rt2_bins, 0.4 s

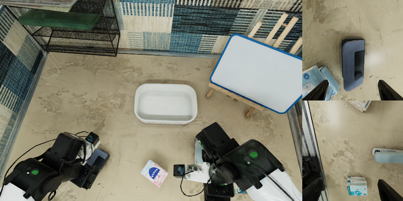R 189 -164 145, -9 6 -99, 100 -1 -9, 91. L 205 224 79, 21 -12 -97, -44 -90 1, 78. Camera 145 -3 762, 42 4 -91, 8 -100 -1

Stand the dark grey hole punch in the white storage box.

0 127 118 126 124 122 111 3 128 128 128 129 128 128 43
